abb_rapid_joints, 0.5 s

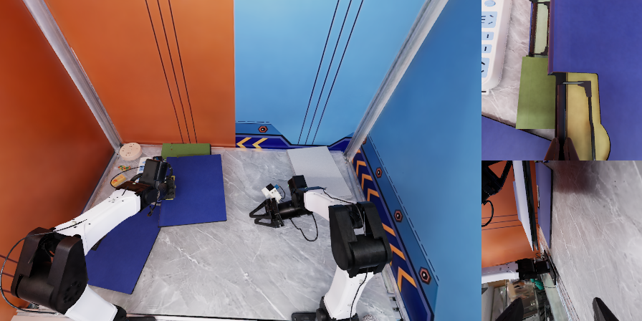R joints 7 108 61 -38 -70 7, 306 -109 104, -7 94 -35, 2 -35 -94, 55. L joints -15 97 67 -24 -14 -16, 426 228 121, 62 8 -78, 10 -99 -2, 6. Camera -56 -40 835, 65 -2 -76, -2 -100 1
T_ROB_R: MoveAbsJ [6.9,107.8,61.3,-37.6,-69.9,7.5], vmax, fine, tool0;
T_ROB_R: g_MoveTo 54.9;
T_ROB_L: MoveAbsJ [-15.3,96.7,66.8,-24.4,-14.0,-16.1], vmax, fine, tool0;
T_ROB_L: g_MoveTo 5.7;

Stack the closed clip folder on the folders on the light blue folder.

T_ROB_R: g_MoveTo 55.8;
T_ROB_L: MoveAbsJ [-8.4,110.0,83.7,-25.8,-8.4,-9.7], vmax, fine, tool0;
T_ROB_L: g_MoveTo 0.0;
